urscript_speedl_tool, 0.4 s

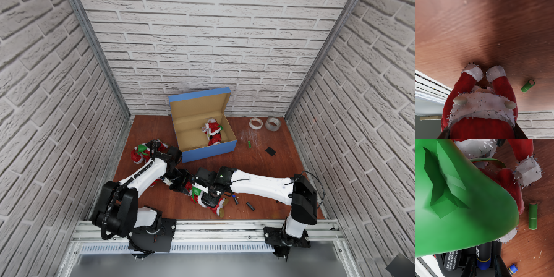R 51 786 272, -11 98 15, 41 -9 91, 21. L -57 795 303, 54 82 -17, 31 -1 95, 47. Camera 886, 3 79 61, 100 -4 0

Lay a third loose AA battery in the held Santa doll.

speedl(in_tool([-0.004, 0.004, -0.029, 0.00, -0.02, 0.02]), a=5) # right
rq_move(199) # right
speedl(in_tool([0.000, 0.000, 0.000, 0.00, 0.00, 0.00]), a=5) # left
rq_move(138) # left
